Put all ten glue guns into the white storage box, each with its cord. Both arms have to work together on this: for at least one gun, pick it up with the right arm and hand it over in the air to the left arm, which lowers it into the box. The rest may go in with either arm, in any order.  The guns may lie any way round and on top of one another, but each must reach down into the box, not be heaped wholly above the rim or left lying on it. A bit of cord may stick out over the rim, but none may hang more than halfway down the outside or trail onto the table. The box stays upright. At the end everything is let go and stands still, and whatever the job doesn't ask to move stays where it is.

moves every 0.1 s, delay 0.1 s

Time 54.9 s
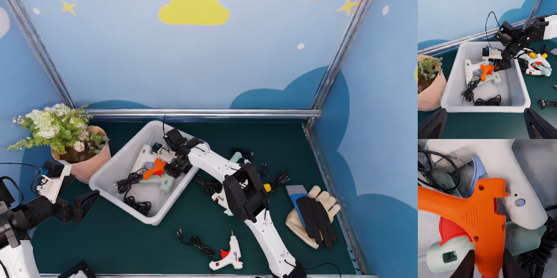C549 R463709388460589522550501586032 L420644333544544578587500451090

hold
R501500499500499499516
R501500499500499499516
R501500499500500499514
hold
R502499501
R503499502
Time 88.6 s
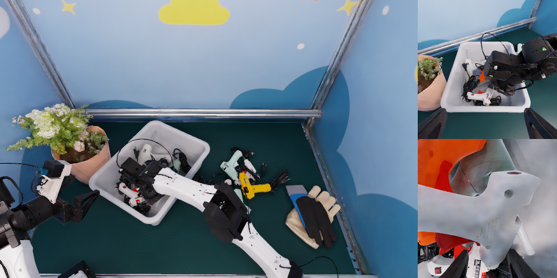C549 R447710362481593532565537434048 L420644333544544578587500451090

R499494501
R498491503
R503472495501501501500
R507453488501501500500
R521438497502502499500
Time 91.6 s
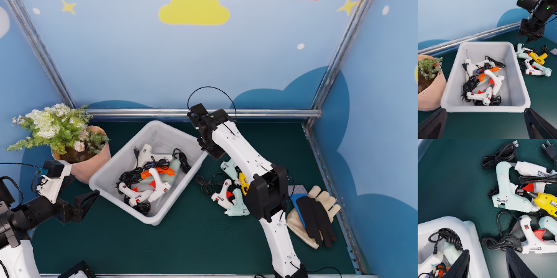C549 R511683392514593534568516428044 L420644333544544578587500451090

R532524517497501488500
R526525514496501489500
R525525513496501490500
R521523510496501490500
R519522509497501491500
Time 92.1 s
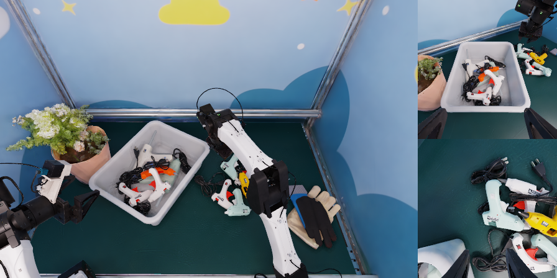C549 R520688397521593531569508428044 L420644333544544578587500451090

R518520508497501491500
R517518508498501492500
R516517507498501493500
R514516506497501493500
R513517504497501493500
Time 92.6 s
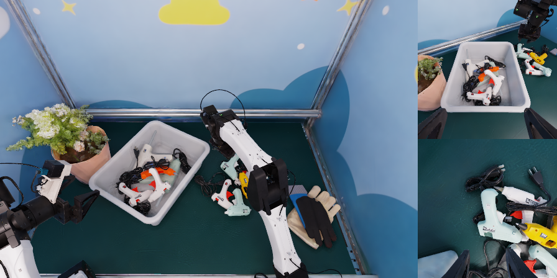C549 R524692399525592529569504428044 L420644333544544578587500451090

R513517504497501493500
R512514505498501494500
R511512504498501494500
R509511503498501494500
R507510502499501495500
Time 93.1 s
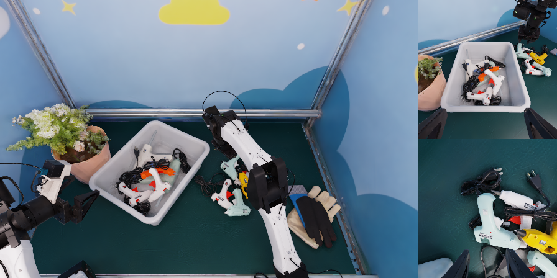C549 R526695400527592527569501428044 L420644333544544578587500451090

R506507502499501495500
R506506502500501496500
R506506502500501496500
R505506502500501496500
R504506501499501497500
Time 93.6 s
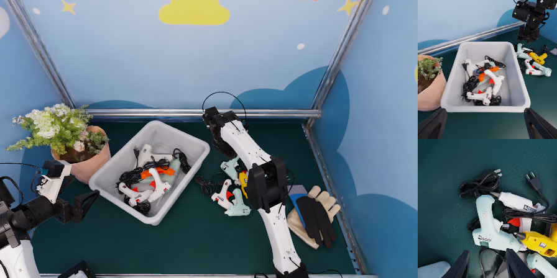C549 R526695401529592527569500428044 L420644333544544578587500451090

R503505500
hold
R501497499
R500496499
R500496499
R500496499
R500497500
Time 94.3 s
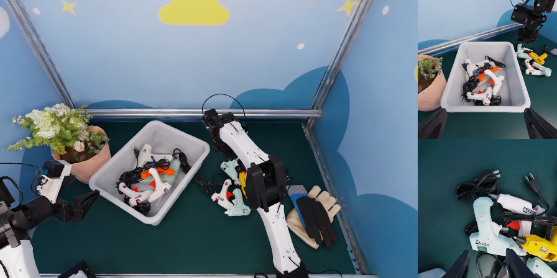C549 R527697401531591526569497427044 L420644333544544578587500451090

R500497500
R499497500
R499497500
R499497500
R499498500
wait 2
R505512504
R510525508501499500500
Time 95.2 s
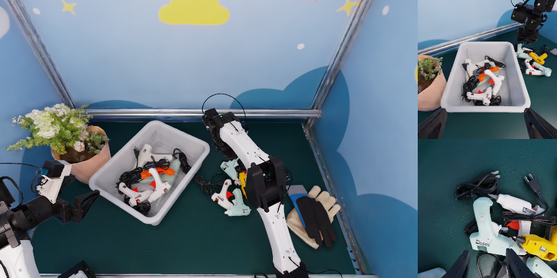C549 R527697401531591526568498427044 L420644333544544578587500451090

R512530508
R511528512
R506519516504497502500
R503516516504497502500
R503518512503497501500
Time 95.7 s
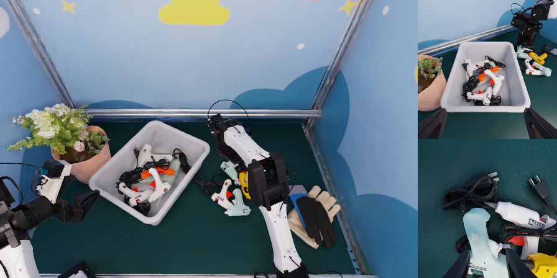C549 R532707404532591526568497426044 L420644333544544578587500451090

R502517510502497501500
R502518507500497500500
R501517506
R501518505
R501520505
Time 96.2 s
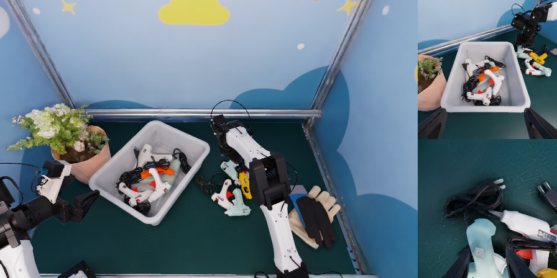C549 R533709407531591529568500427044 L420644333544544578587500451090

R502522504498498500500
R501522504497498499500
R501520504497498500500
R500519502497498499500
R499516502498498500500
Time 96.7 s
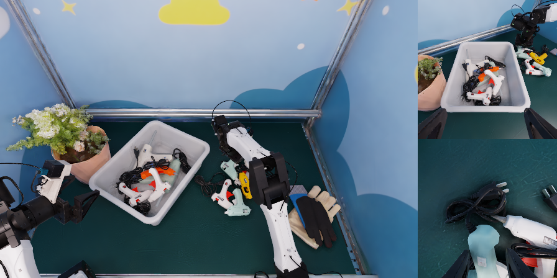C549 R534711408531590529569500427044 L420644333544544578587500451090

R499514502
R499514501
R499514501498498500500
R499513500
R499511499
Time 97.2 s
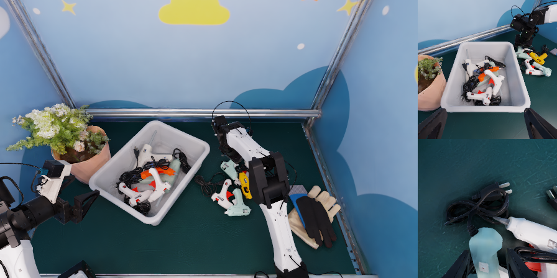C549 R534713409531590530569500428044 L420644333544544578587500451090

R499507498
R499504498499500500460
R500502498499500500460
R500501498499500500470
R500501497499500500470
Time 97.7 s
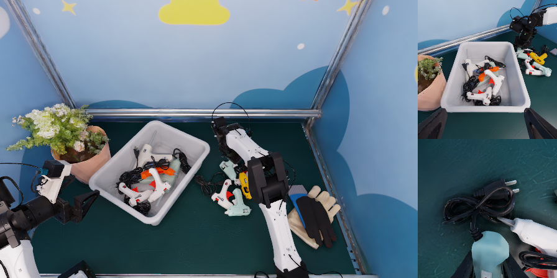C549 R534715409530591530570500429032 L420644333544544578587500451090

R501500498499500500470
R501500498
R501500498
R501500498
R500500498
R500500498
R501500498
R500500498
R500500498
R501500498
R501500498
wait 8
R500476498
R499452498
R495432499501494500490
R490421505506488502490
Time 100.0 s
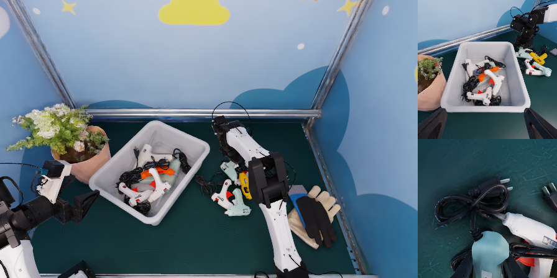C549 R534707407530592525571496429032 L420644333544544578587500451090

R486424502507481503490
R483420500508476504490
R485431505510481505490
R476428505512480506490
R468429501512477506490
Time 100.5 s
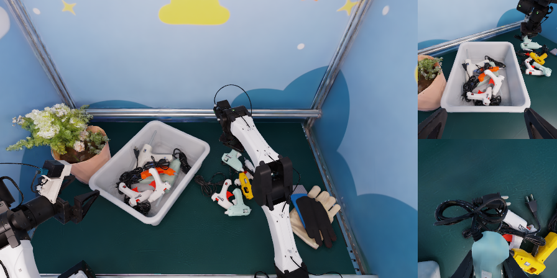C549 R532689405523593529584497445032 L420644333544544578587500451090

R459436497512475506490
R453442493512475507490
R455449492512478507490
R454455493513479508490
R452459494514480508490
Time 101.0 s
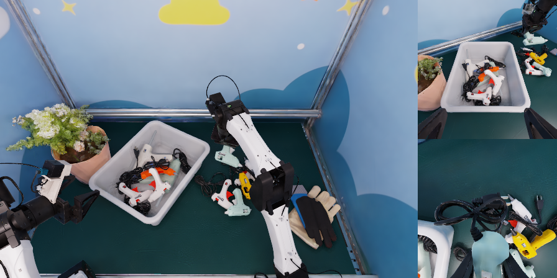C549 R519678399510593534596500471032 L420644333544544578587500451090

R453463495514481508490
R449466496515480509490
R447470497515480510490
R449471498515481511490
R446469499515481512490
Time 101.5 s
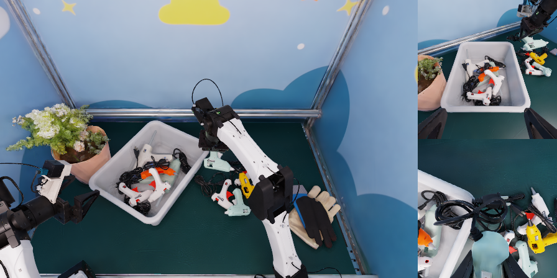C549 R506677391501594535600502492032 L420644333544544578587500451090

R444467499516480512490
R446467499516481512490
R445467497515481513490
R443466496515480513490
R445465498515481514490
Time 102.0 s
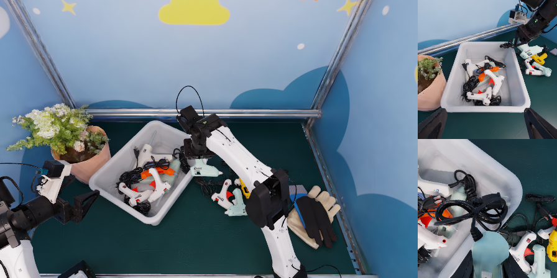C549 R489678384488593536598507517032 L420644333544544578587500451090

R444466496514480514490
R443467494514480514490
R444467495513481514490
R442469494513480514490
R440472493512480514490
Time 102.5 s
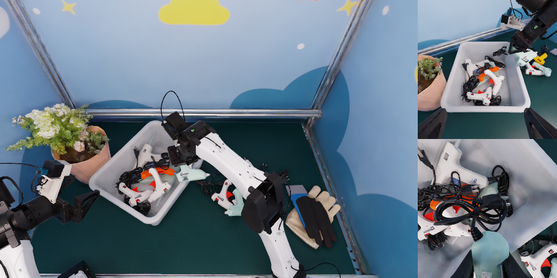C549 R474677377475591534591511539032 L420644333544544578587500451090

R440474496512481514490
R438479496512481514490
R437485496512481513490
R439487496511482513490
R439492497510487513490
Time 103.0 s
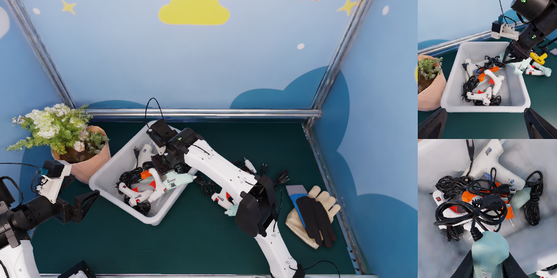C549 R460679370465589529580512559032 L420644333544544578587500451090

R440495499510492513490
R441498499510495513490
R450492503510497513490
R453498505509499514490
R454511505507500513490
